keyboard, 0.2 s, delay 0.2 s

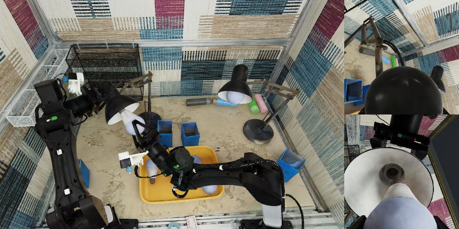R -123 524 397, -65 -46 61, 29 -89 -35, 64. L -220 470 501, 65 20 74, 45 -88 -16, 58. Camera 886, 0 76 65, 100 0 0

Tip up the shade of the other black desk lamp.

R> x6 L> f1 x18
